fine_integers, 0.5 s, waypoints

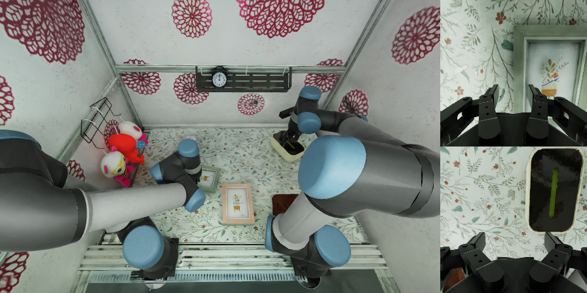R 475 -296 180, 0 0 -100, 46 -89 0, 85. L 300 172 68, 0 0 -100, 98 -20 0, 43. Camera -129 59 876, 64 -1 -77, -1 -100 0
47533,-29629,18034,30512,7452,-80,8477,30036,17221,6760,24265,19866,-7,4254

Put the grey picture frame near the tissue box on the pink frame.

47532,-29634,18012,30496,7449,-59,8491,31346,17099,5877,24251,19873,19,4239
